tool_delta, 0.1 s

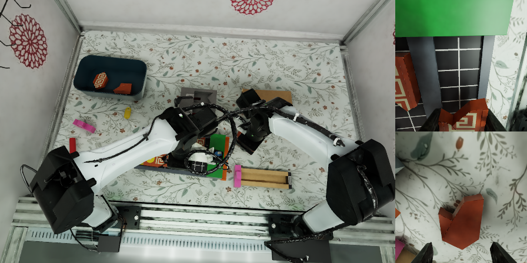R 193 759 235, 1 100 1, 64 -1 77, 64. L -34 703 154, -1 99 -11, -13 -11 -99, 46. Camera 800, 2 94 34, 100 -2 0

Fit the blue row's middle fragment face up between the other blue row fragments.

R500500500500500500501 L501500502500500500484
